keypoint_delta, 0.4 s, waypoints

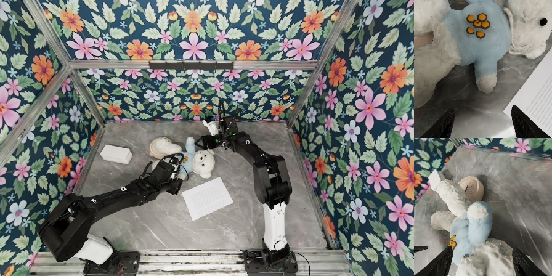R -15 788 586, -73 59 33, 65 47 60, 73. L -144 849 416, 25 77 59, 92 1 -40, 69. Camera 935, 1 79 61, 100 -1 0

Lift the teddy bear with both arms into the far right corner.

R496503500502500494493498491 L505494502497500501505501498
